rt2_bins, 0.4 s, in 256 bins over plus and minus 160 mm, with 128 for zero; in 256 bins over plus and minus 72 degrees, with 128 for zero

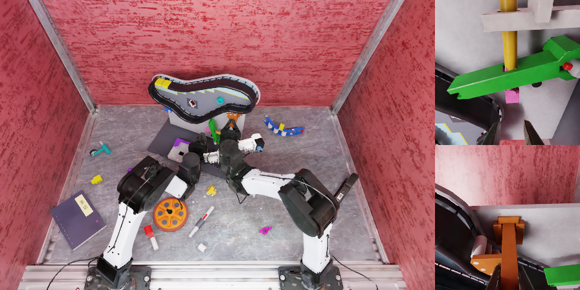R 465 -55 231, 99 -11 -1, -1 1 -100, 14. L 493 51 110, 98 -20 -1, -1 1 -100, 25. Camera -132 21 962, 57 -3 -82, -1 -100 3

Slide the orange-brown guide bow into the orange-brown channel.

0 129 131 128 128 128 128 255 128 128 128 128 128 128 186
